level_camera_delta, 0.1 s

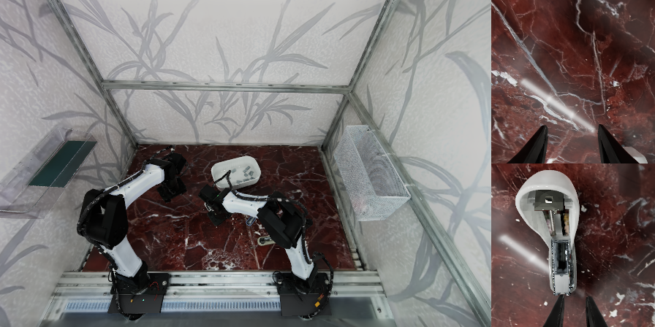R -93 872 389, -13 97 18, 77 -2 64, 20. L -296 805 455, -11 99 10, 77 3 63, 50. Camera 901, 2 78 63, 100 -3 0

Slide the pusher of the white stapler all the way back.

R484488518504501506499 L500500500500500500501
